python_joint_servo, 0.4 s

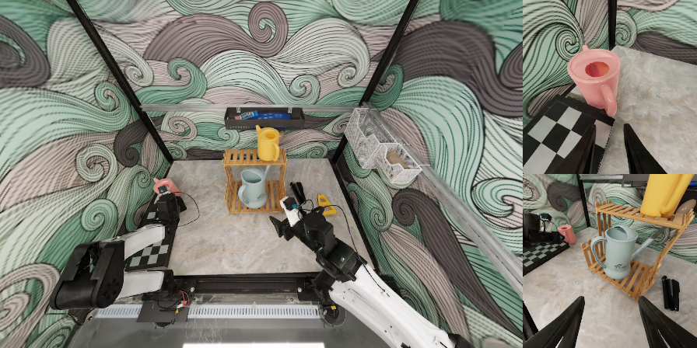R joints 40 37 36 -21 2 1, 219 -131 243, 74 56 -38, 61 -79 0, 70. L joints 1 80 26 22 -25 -14, 357 383 99, 76 44 -48, 49 -87 -1, 38. Camera -55 -60 795, 65 0 -76, 0 -100 0
right.servo_j([0.696, 0.646, 0.626, -0.368, 0.038, 0.018])
right.gripper.move(0.070)
left.servo_j([0.022, 1.389, 0.456, 0.379, -0.434, -0.241])
left.gripper.move(0.038)

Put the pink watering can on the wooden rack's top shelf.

left.servo_j([0.069, 1.609, 0.534, 0.543, -0.372, -0.203])
left.gripper.move(0.039)
